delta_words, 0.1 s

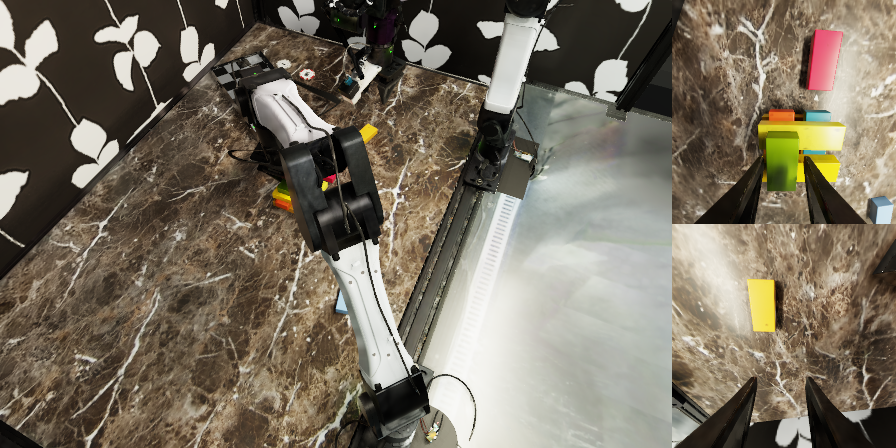R 91 664 803, 1 100 0, -76 1 65, 50. L -89 676 562, 9 99 14, 91 -3 -42, 41. Camera 740, 0 83 56, 100 0 0

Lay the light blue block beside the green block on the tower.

R tipaway 0 open 1 L left 1 up 40 near 1 tipaway 1 tipleft 1 open 1
